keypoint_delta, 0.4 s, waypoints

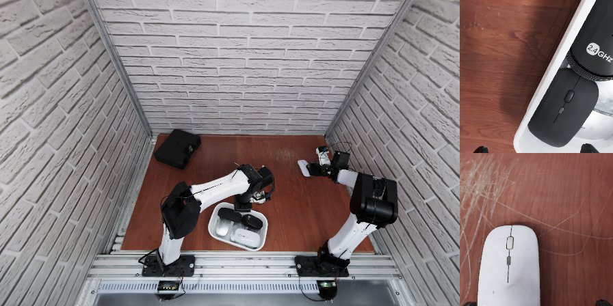R 479 812 574, -10 69 72, 99 0 14, 77. L 55 761 336, -13 99 11, 6 12 -99, 63. Camera 882, 2 78 63, 100 -2 0

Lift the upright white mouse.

R489515496503491510494491509 L495461533571499486502506502
